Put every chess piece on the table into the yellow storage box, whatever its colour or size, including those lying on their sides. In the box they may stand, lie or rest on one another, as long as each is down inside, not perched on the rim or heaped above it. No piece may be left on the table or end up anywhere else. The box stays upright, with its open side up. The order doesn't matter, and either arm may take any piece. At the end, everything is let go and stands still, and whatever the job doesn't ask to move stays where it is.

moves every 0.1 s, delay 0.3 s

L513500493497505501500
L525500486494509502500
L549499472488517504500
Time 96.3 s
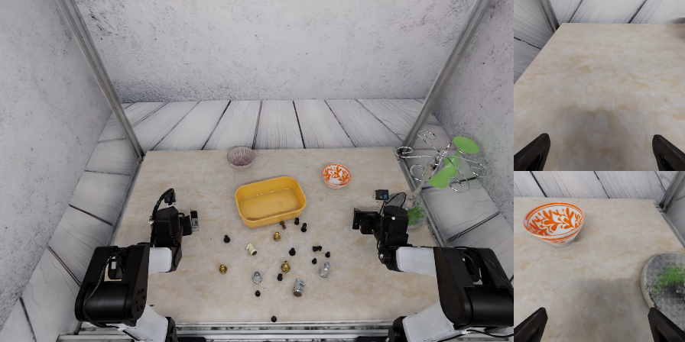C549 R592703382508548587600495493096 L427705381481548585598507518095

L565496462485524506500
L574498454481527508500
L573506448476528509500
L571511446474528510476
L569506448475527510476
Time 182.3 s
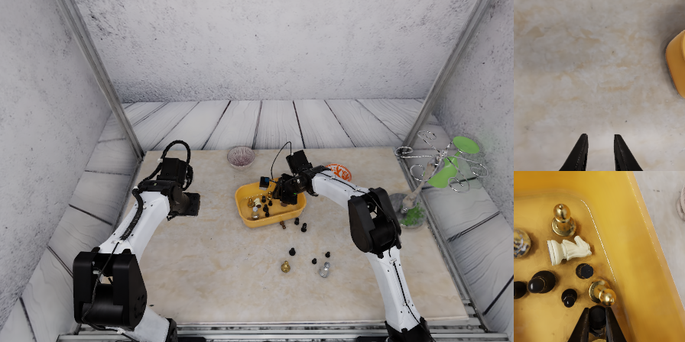C549 R512716406448581528510473596017 L443688374503591542600501492023

R499498501
R499498501
hold
R500502498
R501503497
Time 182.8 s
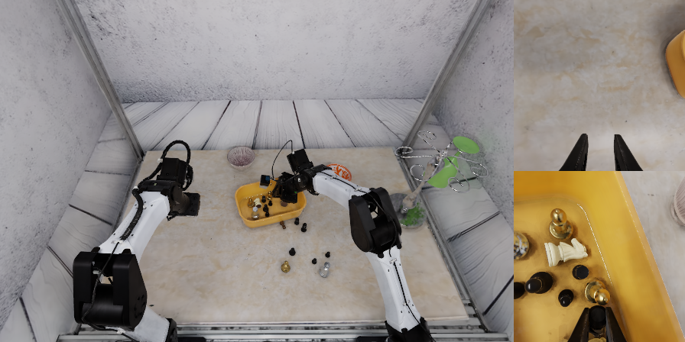C549 R512715407446579528510473596017 L443688374503591542600501492023

R501503498
R500502498
R500502498
hold
hold
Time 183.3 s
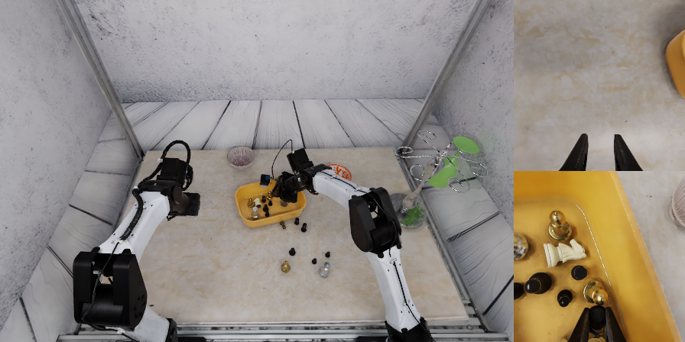C549 R512715407446579528510473596017 L443688374503591542600501492023

hold
R501500500500500500514
R501499500500501500510
R500486500500500500508
R500473499
R500451498500501500500
R500433497501502500500
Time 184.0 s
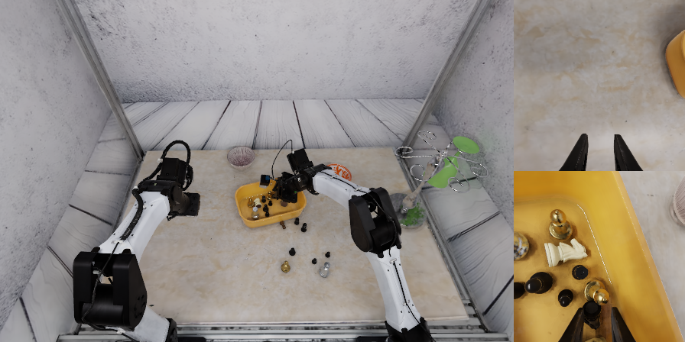C549 R512715407447580528510473596027 L443688374503591542600501492023

R505435479498509500500
R512443460494516499500
R516456438490525497508
R516466429488530496508
R518484423487535495510
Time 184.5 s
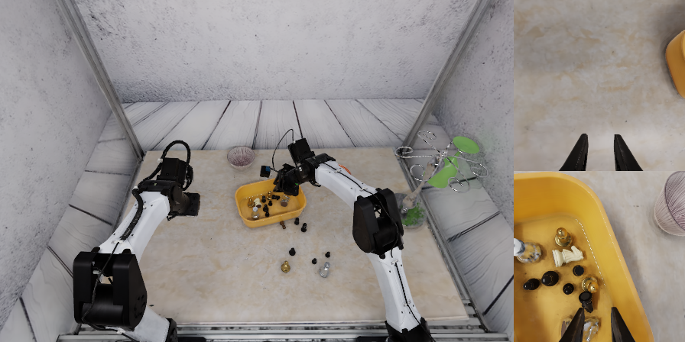C549 R513703405448581527514477596027 L443688374503591542600501492023

R521497423486539495506
R524512426486541495506
R524520431487542496500
R521529448491537497500
R516534463495531498500
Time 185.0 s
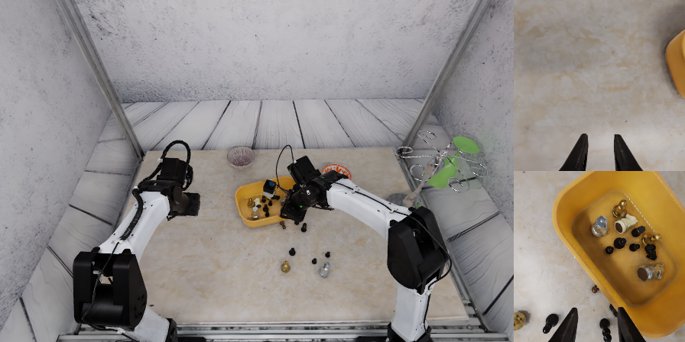C549 R518697372463590524544494590040 L443688374503591542600501492023

R508529486501522500500
R503523500505515501500
R498515510508509503500
R496515512507505503500
R497511509506503501500
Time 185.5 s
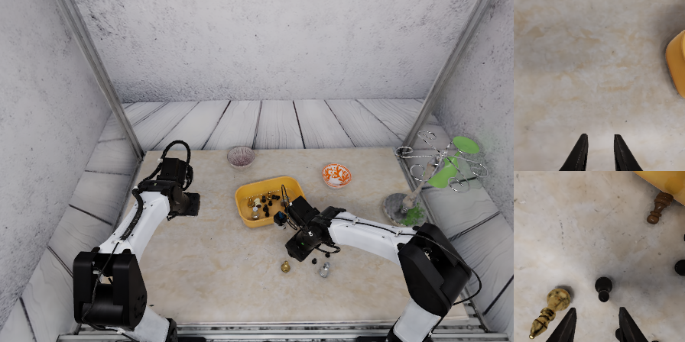C549 R526713349479596517572503570042 L443688374503591542600501492023

R498505507505502500500
R499499507505502500500
R500498506505502500500
R501498504504501499500
R502499503504501499500
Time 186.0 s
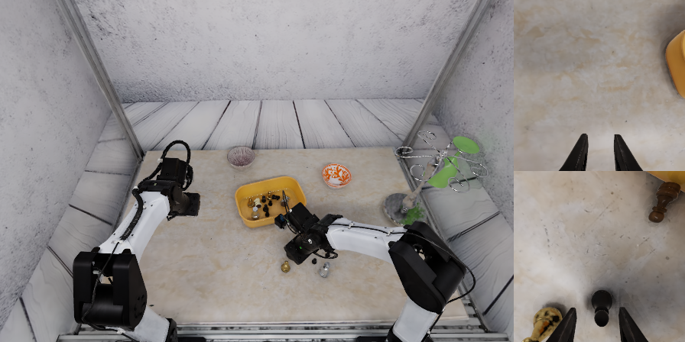C549 R525718350478595521575503566042 L443688374503591542600501492023

R502498502503501499500
R501498501
R500496502
R499496501
R499496501
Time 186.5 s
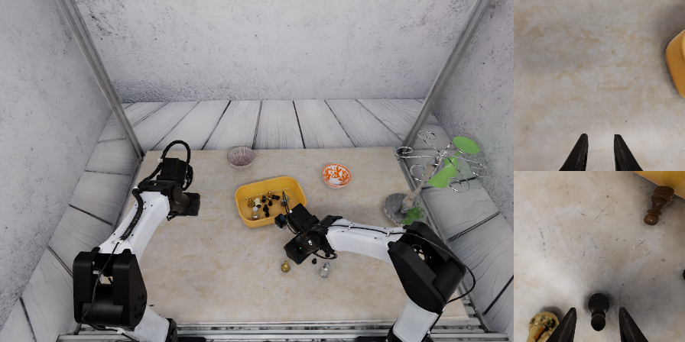C549 R525719351479595524576501566042 L443688374503591542600501492023

R499497500
R499497500
R499497500
hold
hold
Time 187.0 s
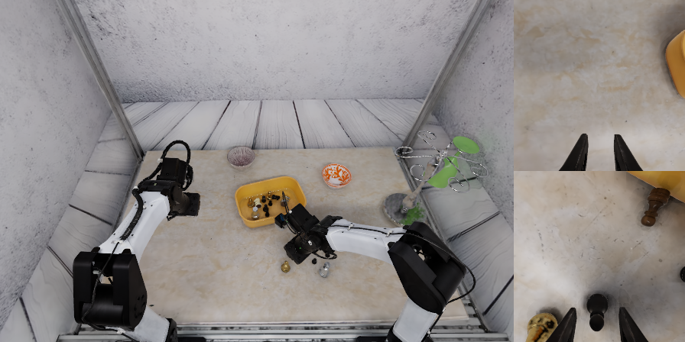C549 R525718352479595525576500565042 L443688374503591542600501492023

hold
hold
R500501500499500500460
R500501500500500500460
R500501500500500500480
R500501500500500500490
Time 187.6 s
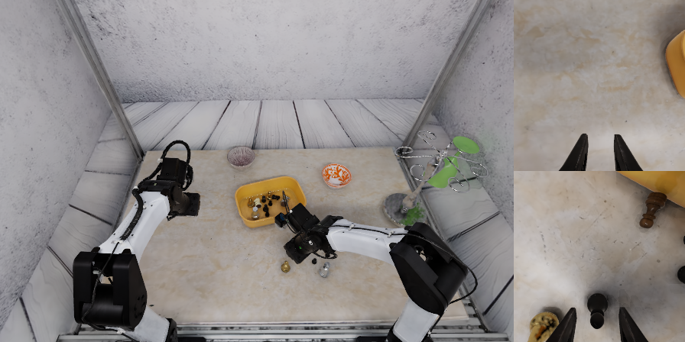C549 R525718352478594525576500565031 L443688374503591542600501492023

R500501500500500500490
R500501500500500500490
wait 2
R499487503499501500490
R499474506499502500490
R493458523499508501490
R488446539500513503490
R488446547499517502490
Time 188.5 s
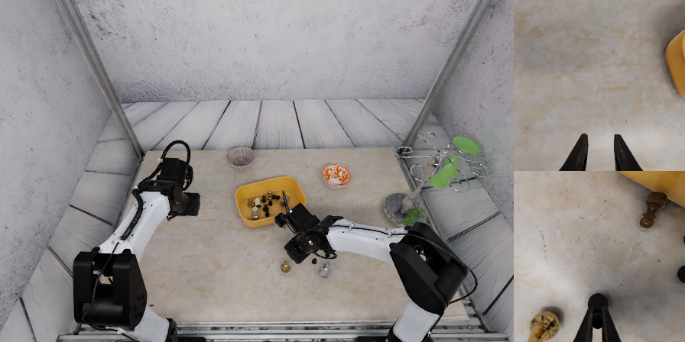C549 R525717352479595525576500565011 L443688374503591542600501492023

R494460546495519500490
R500482542491521497490
R502493541490521496490
R500505544491522497490
R498513549493524498490
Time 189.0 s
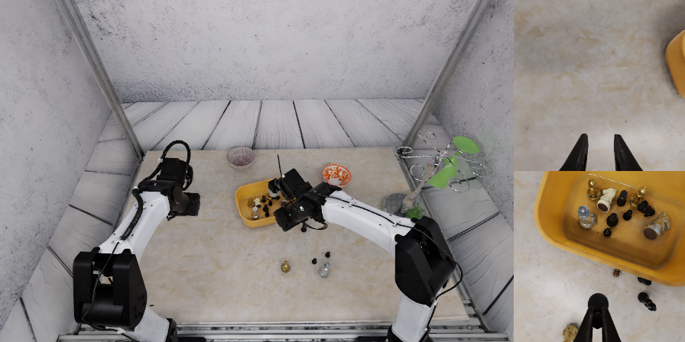C549 R516694369475591533584504554011 L443688374503591542600501492023

R498532549493524498490
R498547549494523498490
R503556533494518498490
R507557519496512498490
R509545509498507498490
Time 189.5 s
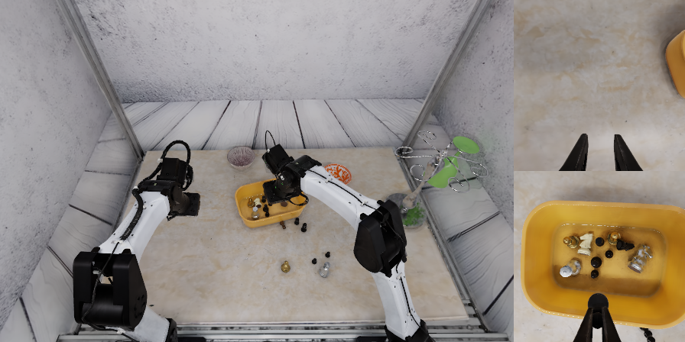C549 R510696390482593533595508530011 L443688374503591542600501492023

R506535509501505499490
R504523511502503500490
R505517510501503499490
R505513509
R507512507
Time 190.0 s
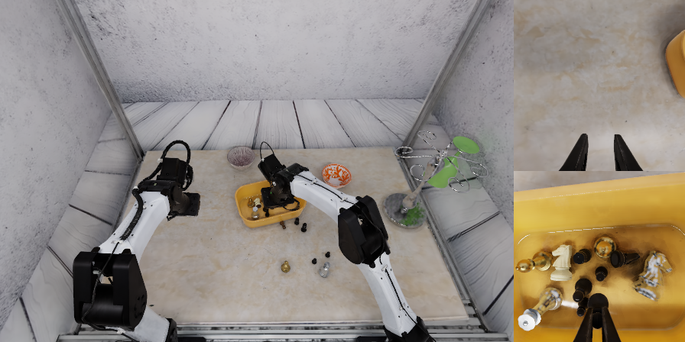C549 R510712394486595530598508519011 L443688374503591542600501492023

R507512507
R507511507
R506509506
R504504505
R501498504
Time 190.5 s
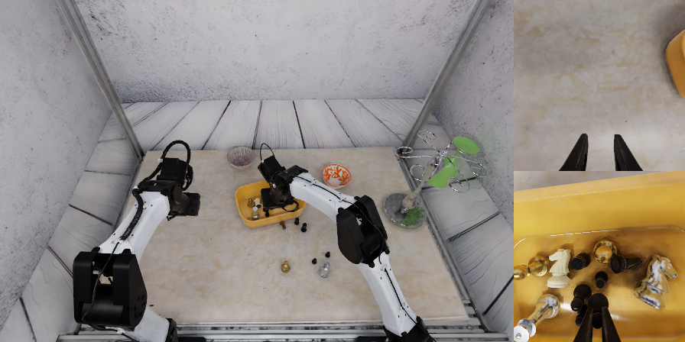C549 R510715394487594530598508518011 L443688374503591542600501492023

R499496502
R499498501
hold
hold
hold
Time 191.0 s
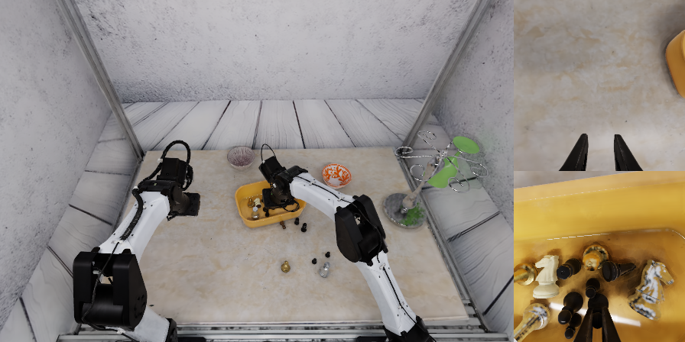C549 R511716396488595531598507517011 L443688374503591542600501492023

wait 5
R500500499500500500514
R500499499500500500510
R500485499500500500507
R500471499
R506454493500497500500
